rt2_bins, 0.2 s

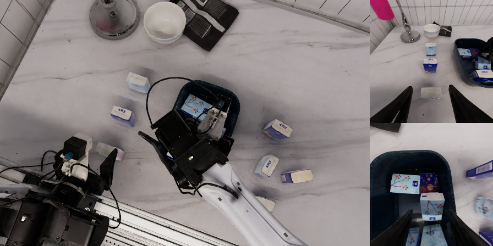R 280 -19 81, 51 -11 -86, -12 -99 5, 64. L 153 210 129, 86 0 -50, 0 -100 1, 69. Camera 145 0 751, 20 7 -98, 34 -94 0

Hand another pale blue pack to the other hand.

0 128 128 128 128 128 128 70 128 128 128 128 128 128 57
